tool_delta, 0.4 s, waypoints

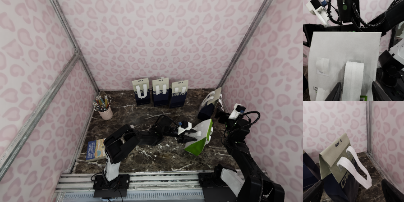R 456 640 451, 17 8 98, 97 14 -18, 89. L 235 673 298, 98 1 -18, -18 -2 -98, 47. Camera 877, -1 77 63, 100 1 0

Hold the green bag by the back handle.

R500500500 L503496503501500501482
